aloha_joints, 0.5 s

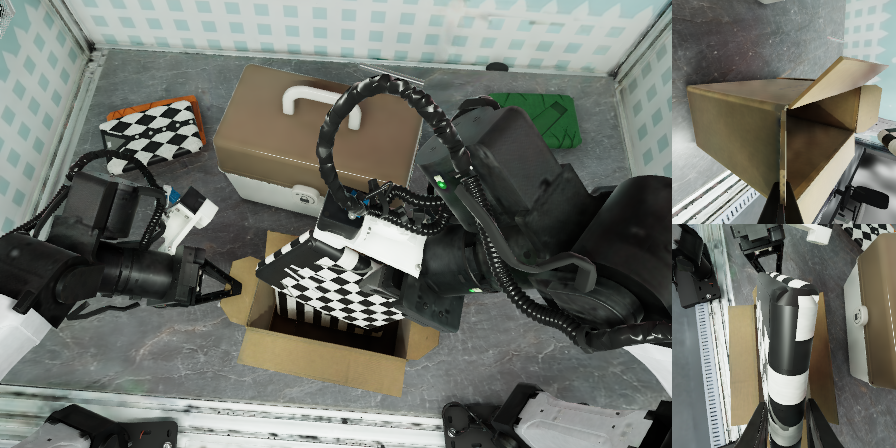R joints 47 77 109 -89 -16 -21, 152 -80 368, 16 57 -81, 95 -31 -2, 22. L joints -23 68 57 -54 47 -24, 188 92 210, -2 -78 -62, -16 -61 78, 2. Camera 19 -34 807, 39 -2 -92, -4 -100 1
[-0.405, 1.184, 0.991, -0.942, 0.818, -0.414, 0.02, 0.819, 1.343, 1.900, -1.550, -0.279, -0.371, 0.24]

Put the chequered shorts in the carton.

[-0.405, 1.184, 0.991, -0.942, 0.818, -0.414, 0.00, 0.853, 1.355, 1.932, -1.554, -0.240, -0.344, 0.00]
